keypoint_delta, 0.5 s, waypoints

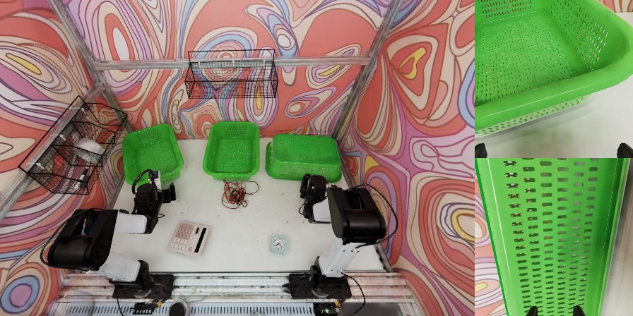R 290 782 533, 14 40 91, -6 92 -39, 24. L -364 770 498, -12 42 90, 99 8 10, 91. Camera 853, -3 76 65, 100 3 0

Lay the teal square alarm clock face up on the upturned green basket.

R477468433387503497455540479 L500500500
